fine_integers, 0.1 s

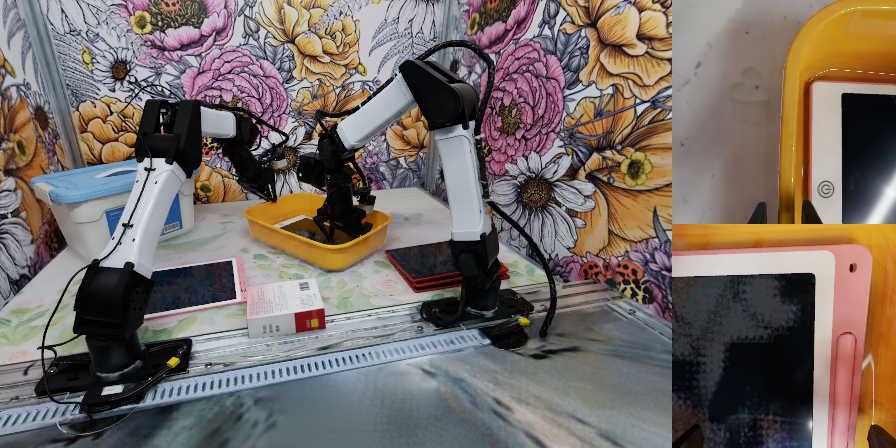R 282 -118 31, 14 -12 -98, -84 -55 -6, 89. L 506 38 83, 24 -46 -86, -81 -59 9, 19. Camera -489 86 411, 90 -22 -39, -23 -97 0
28151,-11826,3092,27172,-14792,2856,8930,50647,3805,8326,24703,-12189,6179,1893

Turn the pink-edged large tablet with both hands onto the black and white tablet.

29347,-11028,1879,27556,-15276,3522,9004,50652,3826,7303,24616,-12293,6188,0
